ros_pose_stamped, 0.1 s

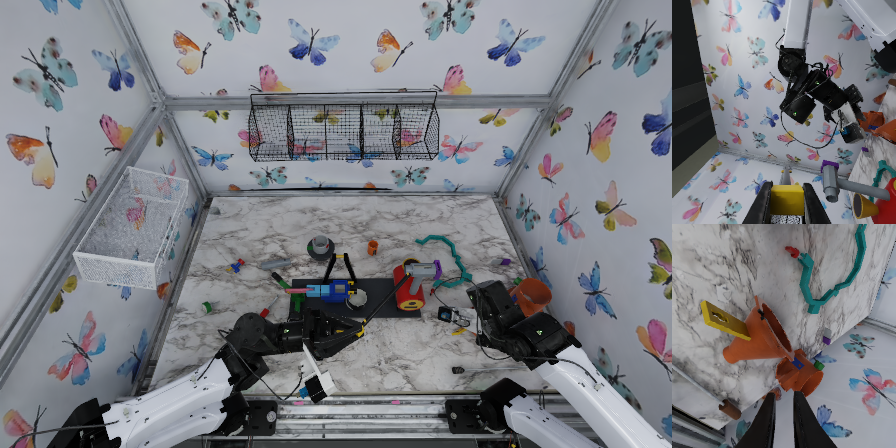R 187 -301 158, 54 -26 -80, 79 -15 59, 16. L 101 23 304, 2 -98 21, -8 -21 -97, 22. Camera -114 60 881, 63 0 -77, -1 -100 0
right_pose: {position: {x: 0.1866, y: -0.3007, z: 0.1584}, orientation: {x: 0.745, y: 0.587, z: 0.141, w: 0.284}}
right_gripper: {position: 0.0164}
left_pose: {position: {x: 0.1007, y: 0.0231, z: 0.3040}, orientation: {x: 0.033, y: -0.628, z: 0.777, w: 0.022}}
left_gripper: {position: 0.0217}

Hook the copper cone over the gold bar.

right_pose: {position: {x: 0.1974, y: -0.2940, z: 0.1478}, orientation: {x: 0.666, y: 0.682, z: 0.106, w: 0.283}}
right_gripper: {position: 0.0167}
left_pose: {position: {x: 0.1008, y: 0.0230, z: 0.3039}, orientation: {x: 0.033, y: -0.628, z: 0.777, w: 0.022}}
left_gripper: {position: 0.0115}
